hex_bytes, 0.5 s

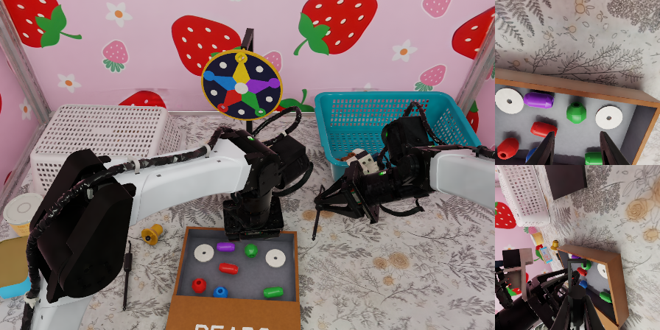R 142 584 457, -78 59 18, 53 79 -29, 14. L 7 637 418, -1 99 15, 100 0 10, 44. Camera 714, 0 73 69, 100 0 0

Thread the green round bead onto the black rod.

800800800800800800FFF7D57FB9368028087E097C
